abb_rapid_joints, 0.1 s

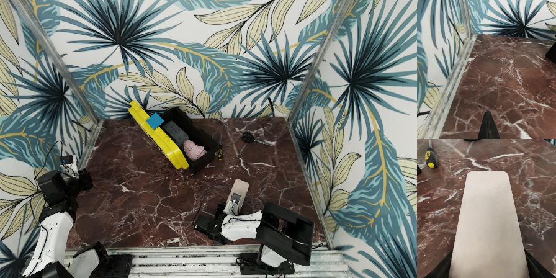R joints 65 88 28 -30 57 90, 206 -193 46, 75 -35 -56, -42 -91 -1, 67. L joints 27 56 30 -4 16 8, 312 411 181, 86 14 -48, 17 -99 0, 0. Camera -86 -82 925, 60 -1 -80, -1 -100 0
T_ROB_R: MoveAbsJ [65.0,88.4,28.1,-29.8,57.1,90.3], vmax, fine, tool0;
T_ROB_R: g_MoveTo 67.1;
T_ROB_L: MoveAbsJ [27.3,56.2,30.4,-3.7,15.9,7.6], vmax, fine, tool0;
T_ROB_L: g_MoveTo 0.0;

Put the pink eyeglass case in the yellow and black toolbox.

T_ROB_R: MoveAbsJ [62.1,77.1,32.1,-35.6,57.8,78.5], vmax, fine, tool0;
T_ROB_R: g_MoveTo 56.6;
